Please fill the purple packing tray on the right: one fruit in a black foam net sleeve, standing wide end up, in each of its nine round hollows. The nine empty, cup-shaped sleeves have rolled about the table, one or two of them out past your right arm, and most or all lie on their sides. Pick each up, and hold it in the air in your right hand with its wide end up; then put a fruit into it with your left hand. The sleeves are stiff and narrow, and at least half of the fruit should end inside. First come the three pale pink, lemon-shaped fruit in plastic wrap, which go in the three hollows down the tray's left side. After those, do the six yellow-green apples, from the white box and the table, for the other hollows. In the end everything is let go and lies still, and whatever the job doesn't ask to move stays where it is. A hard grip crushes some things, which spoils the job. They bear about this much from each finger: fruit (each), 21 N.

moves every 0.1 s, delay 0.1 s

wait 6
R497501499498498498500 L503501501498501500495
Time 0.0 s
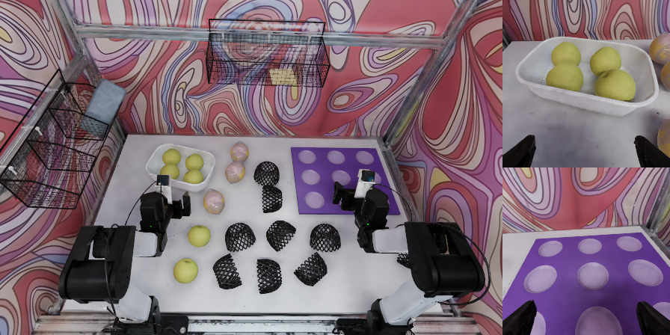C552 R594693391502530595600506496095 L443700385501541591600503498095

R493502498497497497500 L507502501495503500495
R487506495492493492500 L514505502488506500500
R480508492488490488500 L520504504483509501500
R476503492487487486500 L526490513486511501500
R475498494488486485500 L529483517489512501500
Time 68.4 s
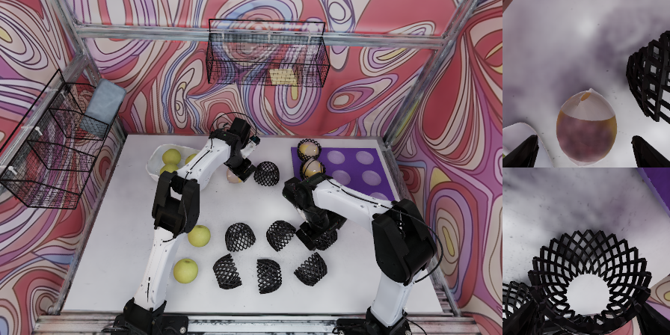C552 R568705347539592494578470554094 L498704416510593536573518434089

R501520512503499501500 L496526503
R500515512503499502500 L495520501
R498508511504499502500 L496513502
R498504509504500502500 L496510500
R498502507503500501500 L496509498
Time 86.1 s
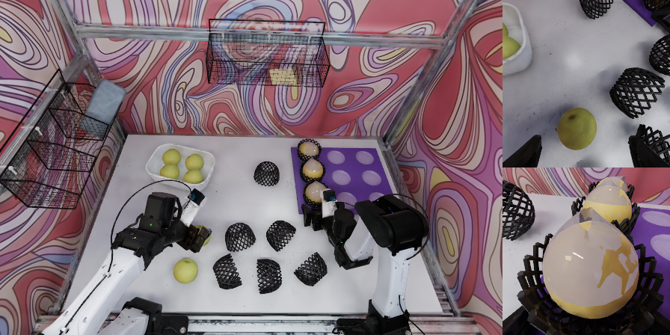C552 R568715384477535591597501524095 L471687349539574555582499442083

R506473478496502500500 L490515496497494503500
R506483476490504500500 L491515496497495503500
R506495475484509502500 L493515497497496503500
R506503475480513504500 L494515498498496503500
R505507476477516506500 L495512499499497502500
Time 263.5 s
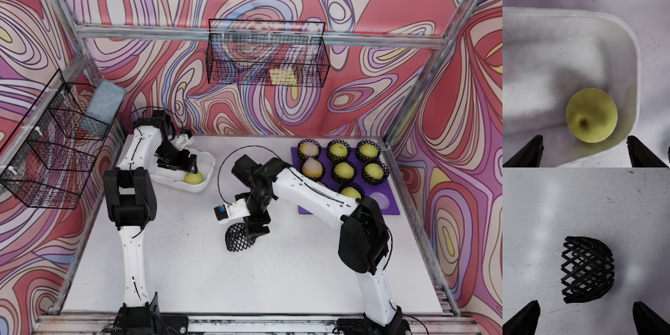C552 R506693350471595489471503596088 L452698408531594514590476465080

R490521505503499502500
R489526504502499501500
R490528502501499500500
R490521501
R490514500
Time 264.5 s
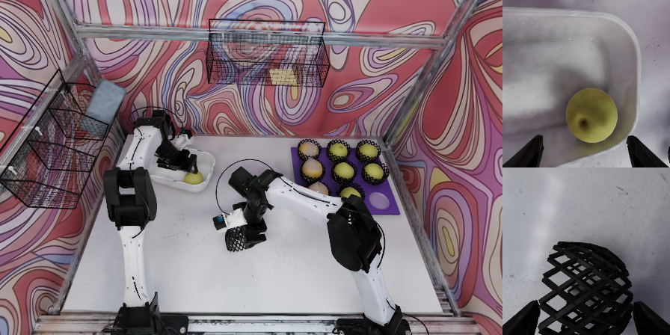C552 R504705350473595487469504595088 L452698408531594514590476465080

R496497502
R496497502502501501470
R497498501501501500470
R498498501501501500485
R499498501
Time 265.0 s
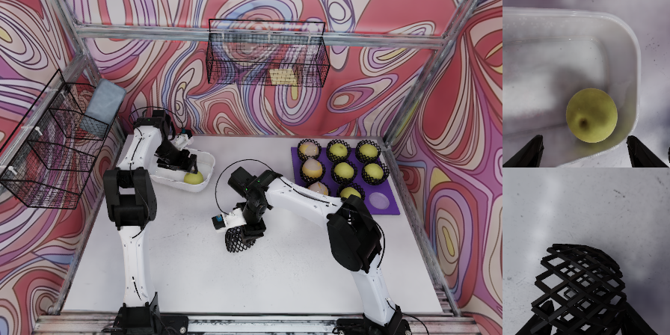C552 R503705350472595488470503595061 L452698408531594514590476465080

R500498502
R500498502
R500495502
R500491502
R500486502501503500500
R499480501501505500500
R499481500501512500500
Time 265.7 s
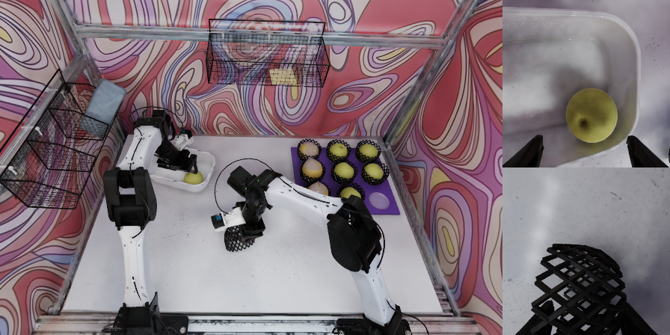C552 R502705350472595489471503596060 L452698408531594514590476465080

R499481500501518501500
R499483500502524501500
R501484501502527502500
R501485502503529502500
R500487503503530502500
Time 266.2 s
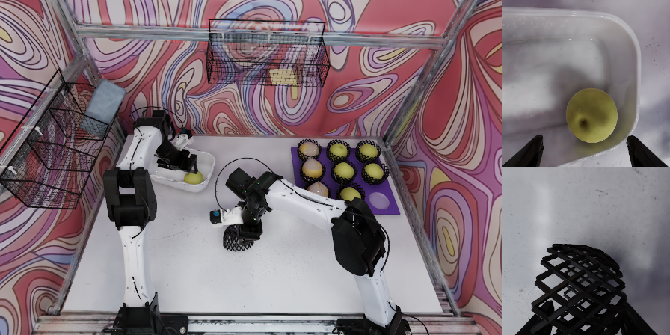C552 R502703349473596494494505600060 L452698408531594514590476465080

R500488503503530502500
R499488503503530502500
R500487504504530502500
R499487505504531503500
R500486505504531503500
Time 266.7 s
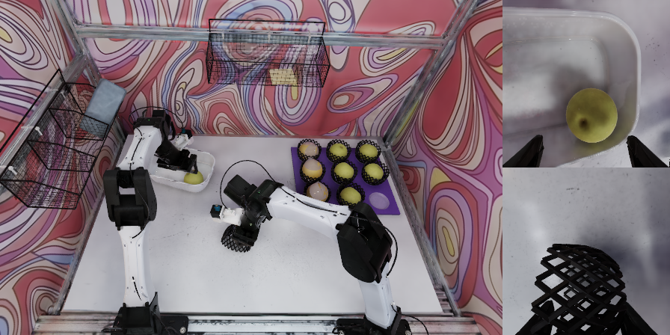C552 R502703348475597504528504596060 L452698408531594514590476465080

R500486505504531503500
R500486505504531503500
R500487505504530503500
R500488504504528503500
R500489504504527503500
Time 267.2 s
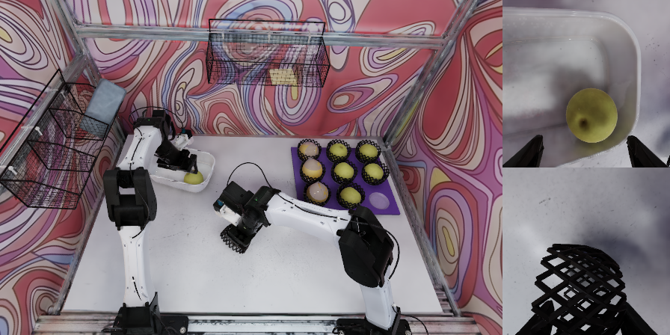C552 R501703347479597513560502580060 L452698408531594514590476465080

R501493504504522503500
R501497505504518503500
R502501505504512502500
R501503506504507502500
R500502506505504502500
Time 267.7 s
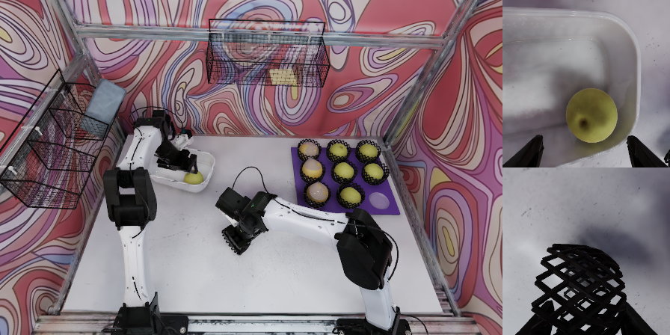C552 R501705347483597518576502565060 L452698408531594514590476465080

R500501506504502502500
R501500505504501501500
R502499504503501500500
R503499503
R503499503
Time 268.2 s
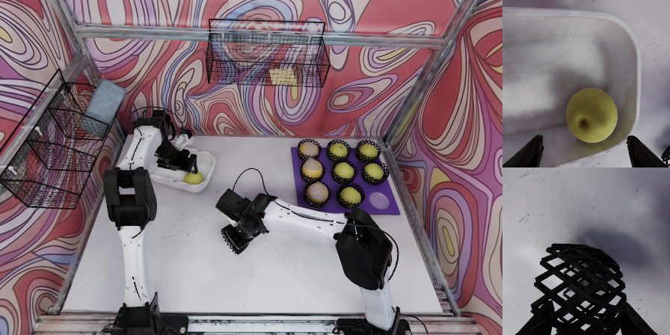C552 R501705347481596520577502564060 L452698408531594514590476465080

R503499503503501500528
R503499502502501500528
R502498502502500500515
R499494503
R498493503
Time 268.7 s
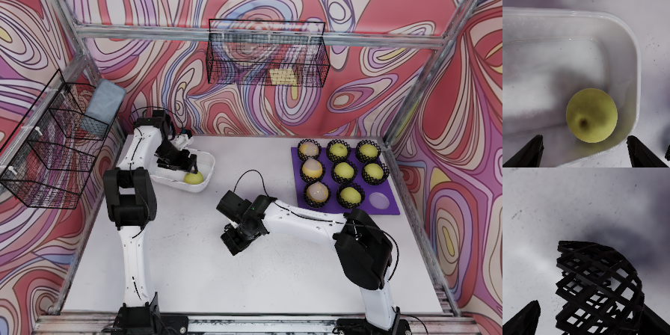C552 R502707347483596520577500563088 L452698408531594514590476465080

R498494502
R499489501
R501486499
R505474494501500500500
R510465489500500498500
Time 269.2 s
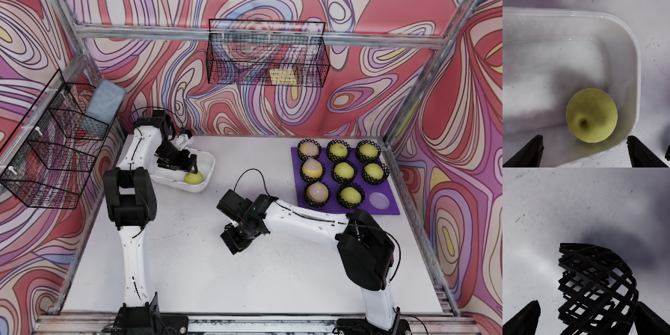C552 R502705348482596522578500563088 L452698408531594514590476465080

R510466488504501494500
R507469489508503491500
R508480491509505488500
R512488493508507485500
R511488502507508487500
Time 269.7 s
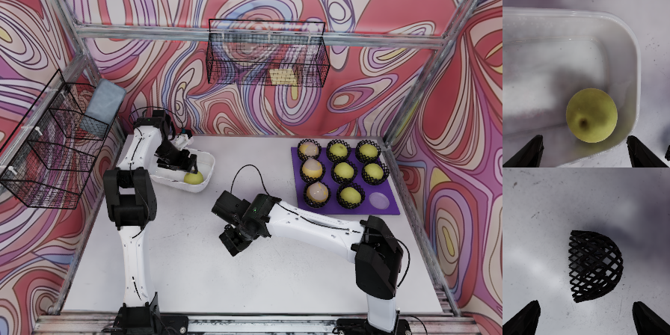C552 R503693343487595530577491563088 L452698408531594514590476465080

R507488509506507489500
R505497508504494486500
R506508504502480482500
R507514500501459474500
R505515499501444469500
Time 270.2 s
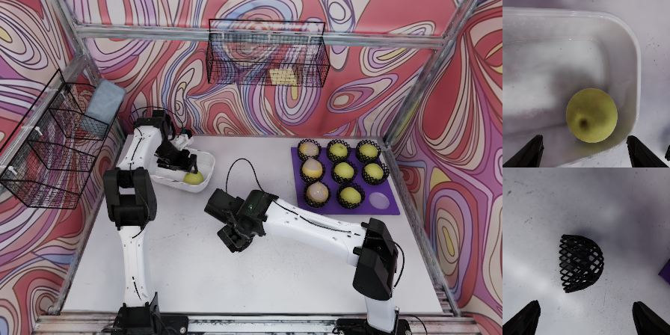C552 R503686345494592538576480562088 L452698408531594514590476465080

R503514499501433466500
R502514499501428464500
R502514499501426464500
R501514499500425463500
R501514499500436468500
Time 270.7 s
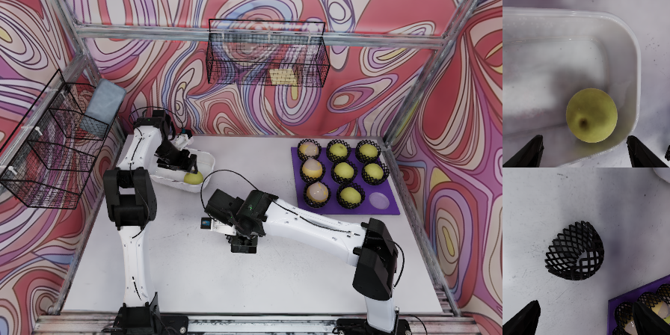C552 R505686345496592538496462592088 L452698408531594514590476465080

R501514499499447473500
R501513499499466479508
R501513499500480483508
R500516499501491486500
R500519499501496488500
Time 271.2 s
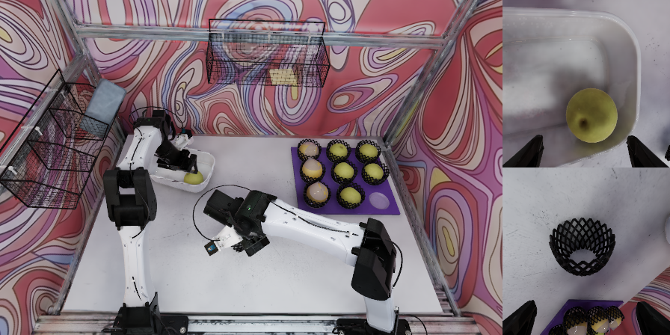C552 R505686345498592540445466576095 L452698408531594514590476465080

R501519499500498490500
R502519501499499491500
R502519502499500493500
R501519502498499494500
R501517501498499494500
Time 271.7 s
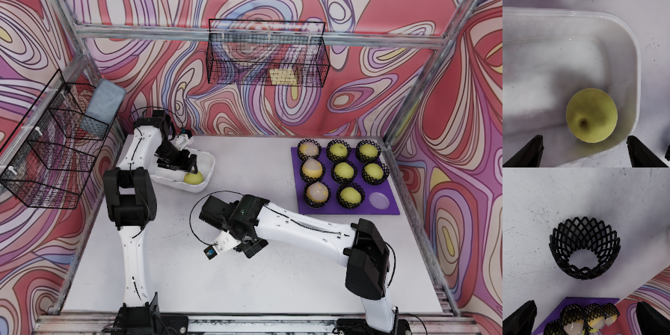C552 R505688345502591542442467574095 L452698408531594514590476465080

R501517500498499495500
R501517500498499494500
R501517499497499494500
R502517499497499494500
R502514499497499495500
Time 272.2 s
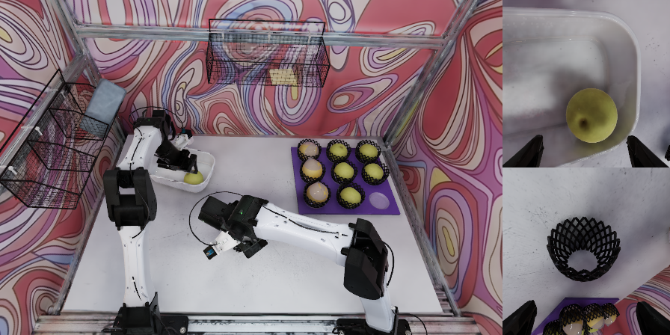C552 R505690346504591542441468574095 L452698408531594514590476465080

R502506499498500497500
hold
R500498499
hold
hold
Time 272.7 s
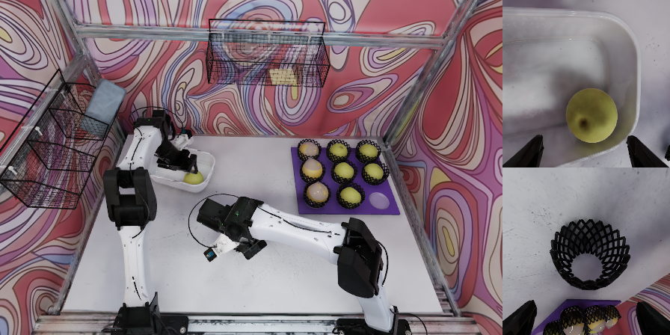C552 R505692346506591541440471574095 L452698408531594514590476465080

hold
hold
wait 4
R500502503498500503500 L501503500
R501503506496501506500 L502506500
R500508512494501510500 L504513501502499500500
